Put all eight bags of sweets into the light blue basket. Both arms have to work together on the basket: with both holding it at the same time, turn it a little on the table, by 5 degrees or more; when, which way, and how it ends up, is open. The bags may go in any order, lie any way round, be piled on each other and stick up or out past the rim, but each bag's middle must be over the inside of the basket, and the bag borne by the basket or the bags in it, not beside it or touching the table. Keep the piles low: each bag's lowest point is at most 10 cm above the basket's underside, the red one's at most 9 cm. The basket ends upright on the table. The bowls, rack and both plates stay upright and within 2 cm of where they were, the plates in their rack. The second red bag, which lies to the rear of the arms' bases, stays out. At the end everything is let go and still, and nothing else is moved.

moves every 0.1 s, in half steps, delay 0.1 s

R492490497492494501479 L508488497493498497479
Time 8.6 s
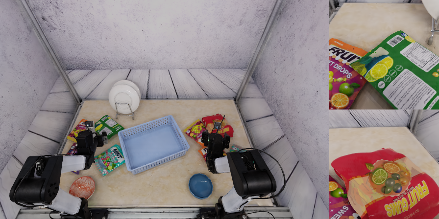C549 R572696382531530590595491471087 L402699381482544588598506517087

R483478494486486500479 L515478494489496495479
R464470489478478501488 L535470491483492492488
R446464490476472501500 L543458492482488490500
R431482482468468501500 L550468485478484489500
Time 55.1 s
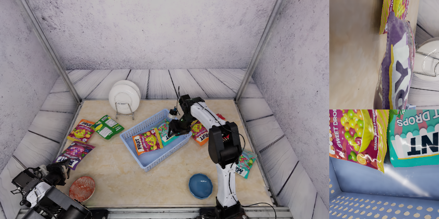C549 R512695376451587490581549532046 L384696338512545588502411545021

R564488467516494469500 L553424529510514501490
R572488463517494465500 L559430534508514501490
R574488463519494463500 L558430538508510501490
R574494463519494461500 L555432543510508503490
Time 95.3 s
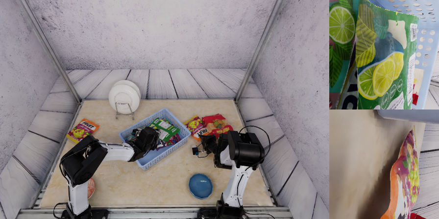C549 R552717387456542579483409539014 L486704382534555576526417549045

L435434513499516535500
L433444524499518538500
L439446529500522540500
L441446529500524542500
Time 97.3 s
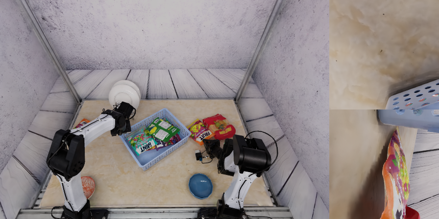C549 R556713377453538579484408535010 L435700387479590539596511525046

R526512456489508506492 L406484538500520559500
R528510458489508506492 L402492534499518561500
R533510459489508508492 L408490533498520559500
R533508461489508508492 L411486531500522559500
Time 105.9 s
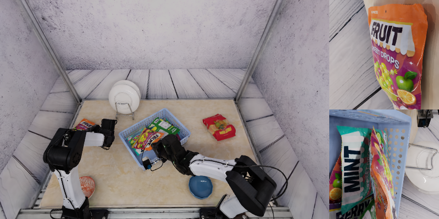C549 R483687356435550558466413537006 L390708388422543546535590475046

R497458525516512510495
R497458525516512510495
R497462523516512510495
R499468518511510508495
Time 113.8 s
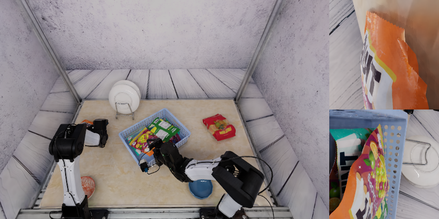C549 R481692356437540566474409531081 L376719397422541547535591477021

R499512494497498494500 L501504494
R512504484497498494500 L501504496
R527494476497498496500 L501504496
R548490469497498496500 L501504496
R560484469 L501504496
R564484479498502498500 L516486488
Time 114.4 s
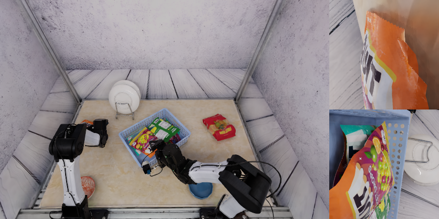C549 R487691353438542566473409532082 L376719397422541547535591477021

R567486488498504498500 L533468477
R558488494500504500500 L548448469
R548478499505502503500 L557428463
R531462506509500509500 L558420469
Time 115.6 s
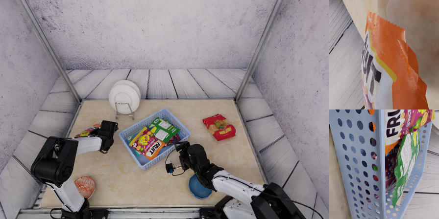C549 R518695354454551572475414545082 L400703381437554556529583453021

R545458518515500508500 L582378523530548500490
R545460520515500508500 L586384524530550498490
R543458520515498506500 L588388522528550498490
R544460522515498506500 L591390525530550496490
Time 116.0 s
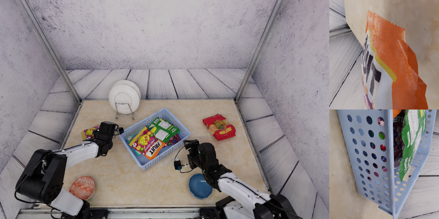C549 R529695357459552575479415548082 L412696379455556569518582445021

R543460520517498506500 L594392525530550496490
R544462522517498506500 L596398525527550494490
R544462522519498503500 L598402522527550494490
R544460526519498503500 L601404526527550492490
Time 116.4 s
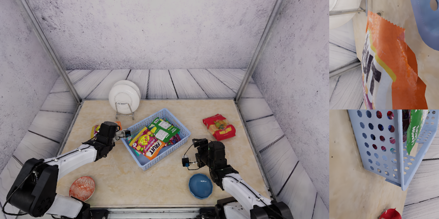C549 R540696359464553577483415551082 L425692378476559577505580440021

R544460526519496503500 L603400530529552490490
R544464528518496501500 L606398533531552490490
R545462530518496501500 L609390539533552487490
R522456527520492499500 L593390539535542487490
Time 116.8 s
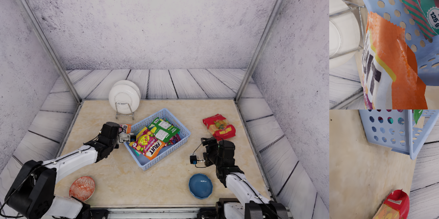C549 R551699361469555578487417554082 L436691378494562578493578438021

R525448531524492499500 L603398540532546485490
R532444538524494499500 L609408539528550486490
R549446544524498499500 L614408548530554486490
R555444549526500496500 L619402554532554483490
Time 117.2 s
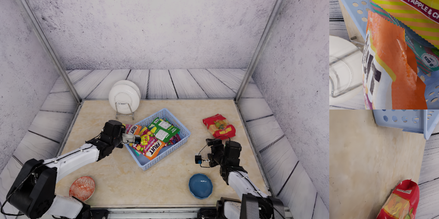C549 R558701362472557577491418556082 L448691378514565575481576438021

R553442549527500494500 L621404555532556483490
R533438544529494494500 L596404549534542485490
R535438548529494494500 L598406549534544483490
R543440548529496492500 L602410550532546483490
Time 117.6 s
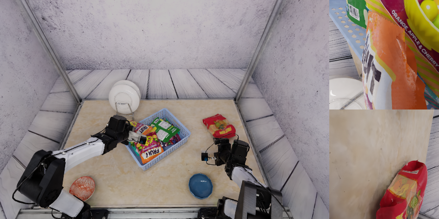C549 R565702364475557578494418558082 L458691380531566569472575440021

R560444552527500492500 L615414558532554481490
R564446551527500490500 L620418560530558482490
R560448552529500490500 L617424556530558482490
R541446547529496490500 L591424544528544484490
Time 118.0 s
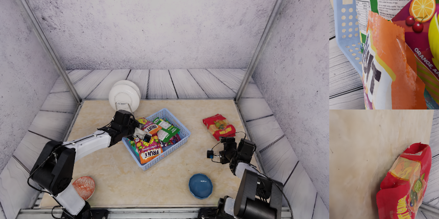C549 R576703367480557579498419558082 L472691387550564558462577449021

R533448544527494490500 L580432537526542486490
R531446544527494488500 L574436534524538486490
R533446544527496488500 L572440536522538487490
R528448540527496488500 L565444531522534487490
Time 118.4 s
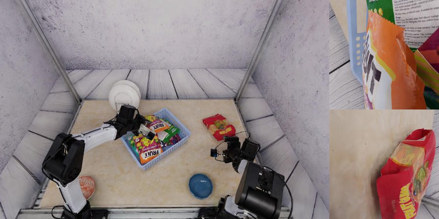C549 R580705369482557580499419558082 L480690391560562550456578456021

R522450537527494488500 L556448524520528487490
R520450538527494488500 L550452521518522487490
R517448536525494488500 L546454522518518487490
R515448536525494488500 L542448528521514489490
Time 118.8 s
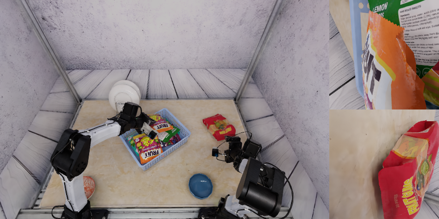C549 R582706369483557580500418558082 L484693391565563542453578458021

R515448536525494488500 L542428538528512486490
R517452536525494488500 L542422542530512486490
R517450534525494488500 L540424541533510487490
R515448534525494488500 L536422537533508487490
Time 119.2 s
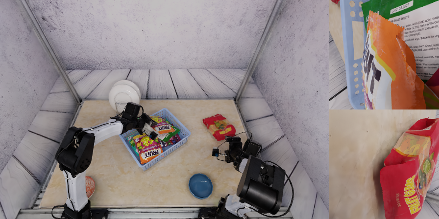C549 R583707370484557581500418558082 L486696392567564537451576458021

R511444533525492490500 L531422534533506487490
R509446533525492490500 L527420534533506487490
R509446533523492491500 L529420534531506488490
R508446531523492491500 L529420534531504488490
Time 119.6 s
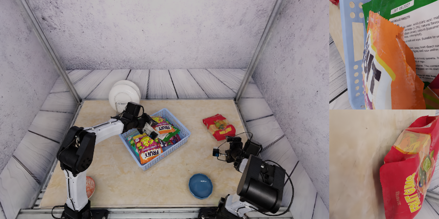C549 R584706370484556581499417556082 L487695392568563537451577459021

R508452527521494491500 L525426533529504488490
R505466518515496492500 L520442525525502488490
R501480510509498495500 L515456518519502491490
R501488506506498497500 L510464515515500494490
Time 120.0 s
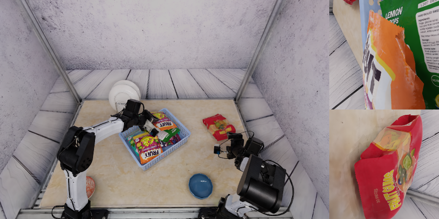C549 R585701374484550585495413550082 L489690395570558541453581465021

R500492502 L506472511513500494490
R500494502 L503478510510500497490
L501482506506500497490
L498490502
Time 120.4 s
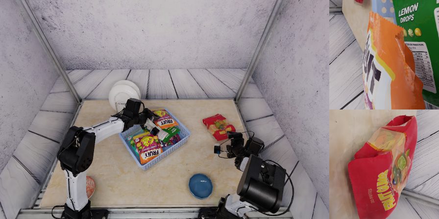C549 R585701374483548586494413548082 L490687397572555543454584469021

L498492500
L498492500
L498494498
L498494498
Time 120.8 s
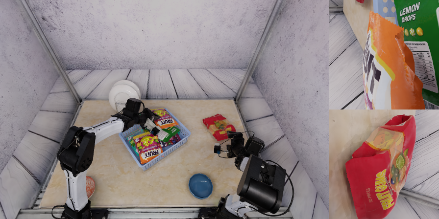C549 R585700374484548586494412548082 L490687397572555543454584470021

L500494498
R500504498 L500494498
R500504498 L500494498
L498496500
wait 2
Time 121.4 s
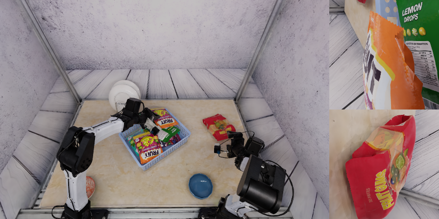C549 R585700374483548586494412548082 L490686397572554543455584470021

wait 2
R505518509 L502508498
R513532520498496500500 L505514495
R516546530 L505520495500498500490
R519548536502492500500 L505528495
R513534535506492497500 L505536495
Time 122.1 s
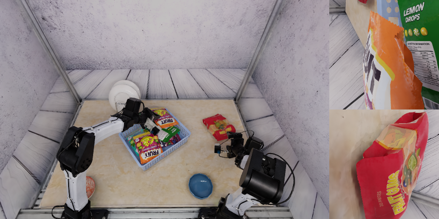C549 R587707377482551584495414551082 L491686397573553544455585472021

R510524531508492497500 L503546493
R506512525508492497500 L499552494496494503490
R501510522508492497500 L497558496494494503490
R499512518506492497500 L497562496494494503490
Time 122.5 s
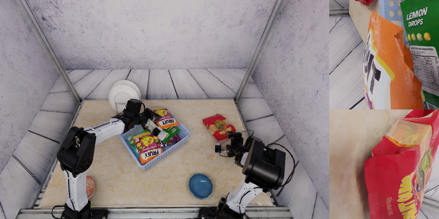C549 R589710381481550585494413550082 L492687396574551544456586473021

R496516517504494499500 L496564499494494503490
R495518519502494500500 L496568501495494505490
R493518523502494500500 L494574499493494505490
R487516536502494500500 L494578501491494505490
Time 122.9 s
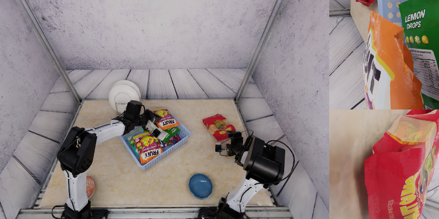C549 R589712383481549585493413549082 L492687396574550545457587475021

R481514547502494500500 L494584499489494506490
R481512549 L494584499489494508490
R486510544 L493584497489494508490
R493512535 L493580497489494508490
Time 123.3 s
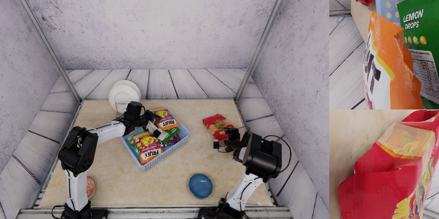C549 R587712390478548585490412547082 L492689396575549545458587475021

R494514527 L492576497489494508490
R495518523 L492574497489494508490
R495518519497502505500 L492574497487494508490
R495520519497502505500 L492574497487494508490
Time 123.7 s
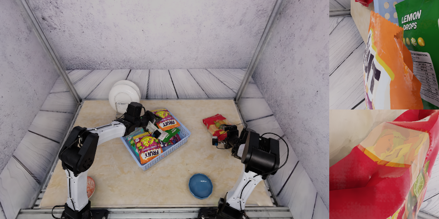C549 R586712394478548585489412546082 L493690396575549545458587476021

R493518519 L492574497487494508490
R491518520 L491566495489494508490
R492518515 L493542497493494505490
R493516511 L498510502
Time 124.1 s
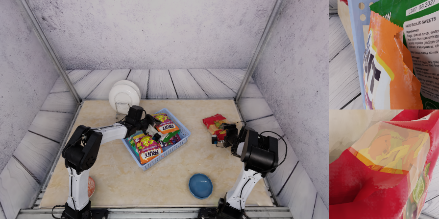C549 R586712397478548585490412547082 L492699395572554544455584470021

R495516505 L498498502
R495514505
R494516503
R496514503
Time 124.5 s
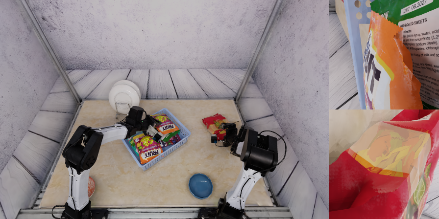C549 R586712398478548585491412547082 L492699395571554545456584470021

R498512498
R497512496
R497512496
R497512494
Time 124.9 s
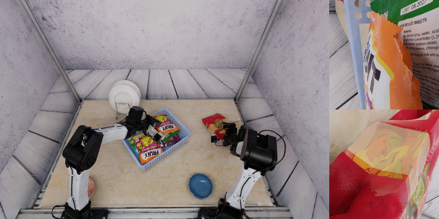C549 R586712398478547586491412546082 L492699395571554545456584470021

R497512494
R497512494
R497512494
R497512494
R497512494
R497512494494500501460 L500498500500502500527
R497512494494500501460 L500498500500502500527
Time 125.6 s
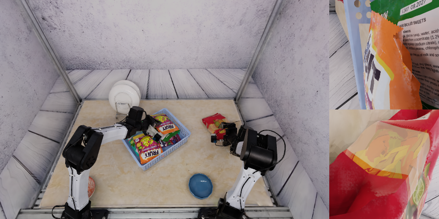C549 R586714398479549585492413548065 L492699395571553545456585470025

R498500498500500500460 L500498498500502500521
R502492500502500500460 L501504496
R502492500502500500460 L499504496
R500492500502500500460 L501504496
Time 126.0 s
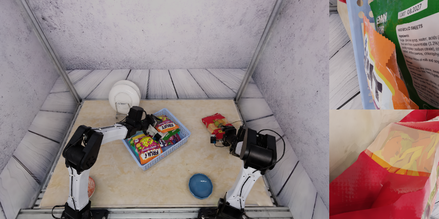C549 R585715398478549584492413549055 L492698396572553546456585471046

R502492500 L499504496
R500494500 L501502496
R500494500 L493496491
R500494500 L486488486
R502494500 L475478481
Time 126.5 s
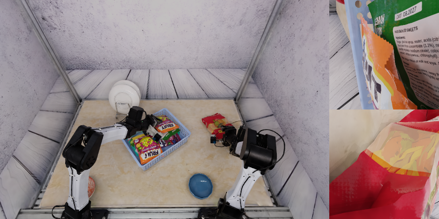C549 R585715398478549584492413549055 L492699395572553545455585471046

R500494500 L465470479
R497470494 L455464482
R494446489 L451462485502496498500
R484422484 L456468486502494498500
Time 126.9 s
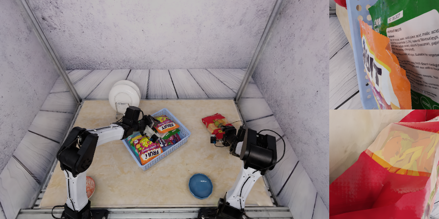C549 R585713396478550584492414550054 L486695392572554544455584470046

R476404487504498497490 L462472487502494500500
R471398494508496497490 L468476490502494500500
R461400495510496497490 L467478493502492500500
R454408492508496499490 L463480493502492500500
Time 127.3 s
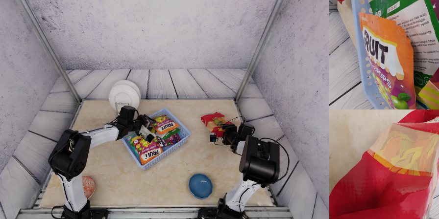C549 R580701393477552582491415551053 L482693390571554545456584468046

R450414491508496499490 L461482494502490500500
R446416488508498499490 L459480496504490499500
R444418488510498499490 L457482496504488499500
R450426491510500499490 L461482497504490499500
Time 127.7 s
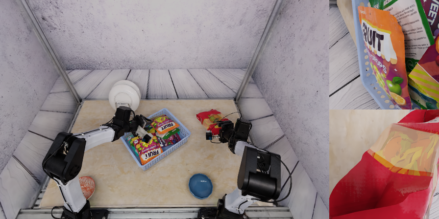C549 R572693390475552581490415552053 L478691388569554547457584467046

R449428493510500499490 L457482498504488499500
R446430492510502499490 L451480499504486499500
R440428490510502501490 L445482496502486500500
R436424491512502500490 L443482496502484500500
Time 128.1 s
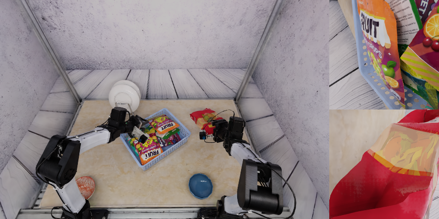C549 R560685385473554580488416552053 L471689387567554550458584465046

R438428491512502500490 L443484496502484500500
R438430493512502500490 L445488494502484500500
R436430493514504500490 L445490496502484500500
R435424495516504500490 L443490496502484500500
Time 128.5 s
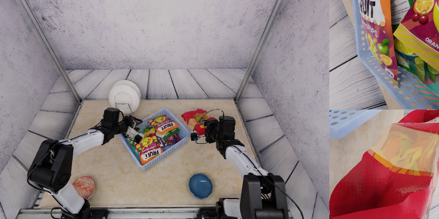C549 R548681381471556578486417554053 L463688386564554554461584463046

R435420497518504501490 L443488496502484500500
R436416501519506503490 L443488496502484500500
R434412505521506505490 L445490496502484500500
R430408508523508505490 L445492496502486500500
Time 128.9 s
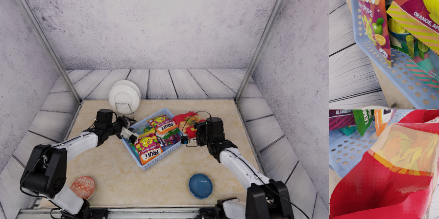C549 R535679375470558576482419556053 L456686385561553559463585461046

R430408506525508506490 L445494494500486500500
R430408506523508507490 L445492494500486500500
R430410506523508509490 L446492492502488500500
R428410508524508511490 L448492489502488500500
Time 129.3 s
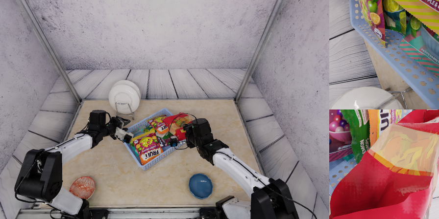C549 R522676371469559575479419555053 L447685384556554563466584458046

R424418509524510511490 L448494489502488500500
R423428509520510511490 L450494489502490500500
R423434509520510511490 L450492491502490500500
R423436509518510512490 L450494491502490500500
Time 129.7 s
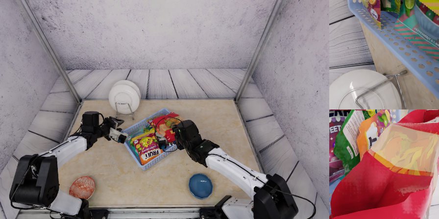C549 R509673367468558575477418553053 L439685383552553566469584457046

R420436507520510513490 L450494489500490500500
R416436508520510515490 L452496489500490500500
R416440506518510516490 L452496489500490500500
R414444506518510516490 L452496489502490500500
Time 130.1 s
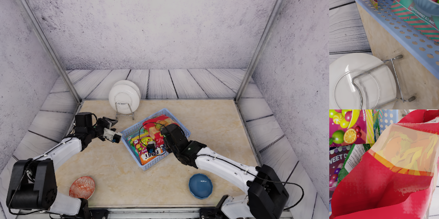C549 R498673363468557575475418552053 L433684383549553569471584455046

R414448508519510518490 L452496487500490500500
R416454508517510518490 L456496488502490500500
R439452515517510518490 L470496490
R446454518517510520490 L477498491
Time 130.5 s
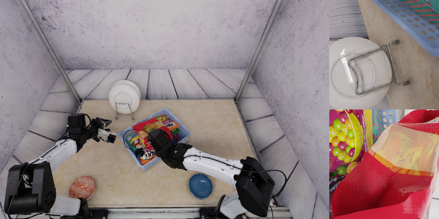C549 R485676359468558575473419551053 L425683381544553572474585454046

R452456519519510520490 L481498493500496500500
R448458518519508520490 L481498495
R446456518517506522490 L483496494
R455454523518508524490 L485496496
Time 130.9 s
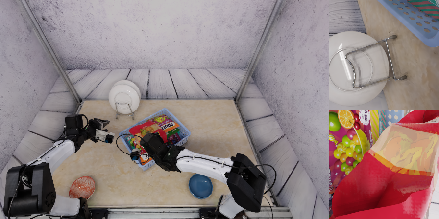C549 R481679358469559575471419551053 L423683381543554572474584453046

R461450526520508523490 L485494496
R466450527520508523490 L488492498502498500500
R467454525520508523490 L490492497
R471460524517506522490 L490490497504496499500
